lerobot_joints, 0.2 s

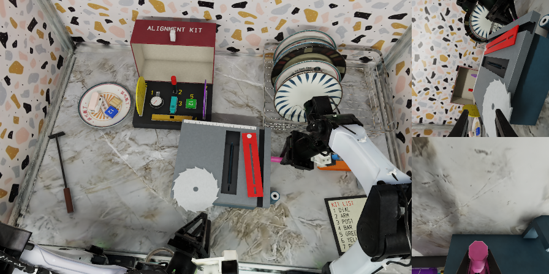R joints 10 106 75 -57 -19 103, 330 -194 69, 1 33 -94, -100 3 1, 15. L joints -101 72 35 -5 -76 29, 111 27 189, 92 -36 -15, -25 -27 -93, 30. Camera -7 22 887, 43 2 -90, 8 -100 1
{"right_j1.pos": 9.7, "right_j2.pos": 105.8, "right_j3.pos": 75.4, "right_j4.pos": -56.9, "right_j5.pos": -19.4, "right_j6.pos": 102.6, "right_grip.pos": 16, "left_j1.pos": -100.6, "left_j2.pos": 71.8, "left_j3.pos": 34.5, "left_j4.pos": -4.8, "left_j5.pos": -76.2, "left_j6.pos": 28.6, "left_grip.pos": 32}

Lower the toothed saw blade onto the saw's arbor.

{"right_j1.pos": 10.1, "right_j2.pos": 106.0, "right_j3.pos": 75.3, "right_j4.pos": -56.2, "right_j5.pos": -21.4, "right_j6.pos": 102.6, "right_grip.pos": 0, "left_j1.pos": -105.1, "left_j2.pos": 69.2, "left_j3.pos": 22.3, "left_j4.pos": 7.6, "left_j5.pos": -79.9, "left_j6.pos": 43.5, "left_grip.pos": 33}
